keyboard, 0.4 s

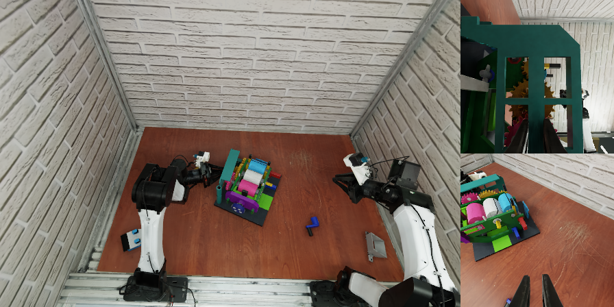R 385 654 408, -53 54 65, 78 0 63, 15. L 0 789 519, 97 -1 23, -1 -100 1, 16. Camera 905, 3 79 61, 100 -4 0

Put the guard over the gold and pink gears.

R> x1 L> f5 x16
